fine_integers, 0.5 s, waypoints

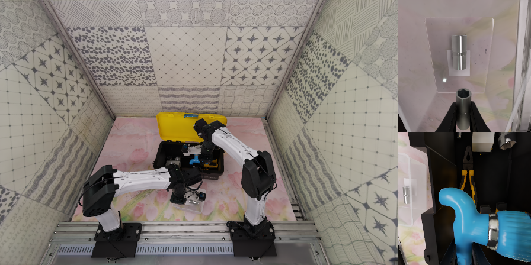R 288 -83 152, -5 19 -98, 99 -9 -7, 18. L 132 18 67, -1 -4 -100, -98 21 0, 17. Camera -126 -63 882, 64 0 -77, -1 -100 0
28803,-8350,15165,-21956,-19882,-1362,1815,13179,1826,6680,19525,-24272,371,1688

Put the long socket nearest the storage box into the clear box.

30777,-3793,9215,-22070,-20155,-723,0,12734,1392,3146,19406,-23972,532,1029
